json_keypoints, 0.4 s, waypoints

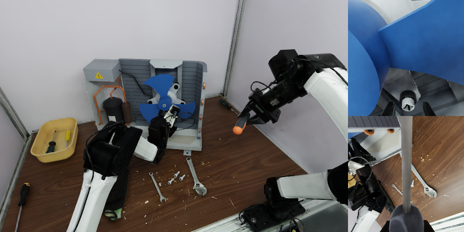R 202 -273 277, 44 35 -83, -67 -49 -56, 24. L 493 -90 129, 90 -43 -1, -38 -78 -50, 28. Camera -191 114 657, 76 -27 -59, -34 -94 0
{"right": {"points": [149.4, -314.6, 376.3, 216.8, -262.0, 289.3, 187.1, -283.8, 264.5]}, "left": {"points": [385.1, -37.8, 129.7, 484.3, -108.4, 116.7, 502.5, -70.8, 141.1]}}

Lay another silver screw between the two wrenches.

{"right": {"points": [149.3, -314.6, 376.4, 208.6, -268.0, 282.6, 195.3, -277.8, 271.4]}, "left": {"points": [388.7, -40.5, 128.4, 487.5, -111.6, 114.6, 506.3, -73.1, 139.6]}}
